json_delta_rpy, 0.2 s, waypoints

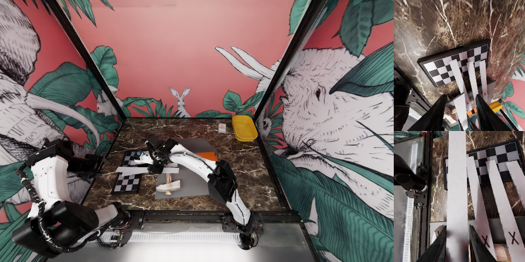R 207 171 154, -16 53 -83, 98 0 -19, 30. L 197 403 189, 31 -16 -94, 94 -8 33, 48. Camera -43 -67 796, 64 1 -77, 3 -100 1

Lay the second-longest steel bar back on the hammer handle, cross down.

{"right": {"position": {"x": -14.7, "y": -3.8, "z": -23.9}, "rotation": {"roll": -9.4, "pitch": -7.8, "yaw": 7.6}, "grip": 0.00}, "left": {"position": {"x": -8.3, "y": -0.9, "z": -9.7}, "rotation": {"roll": -1.7, "pitch": 3.7, "yaw": 1.8}, "grip": 0.54}}
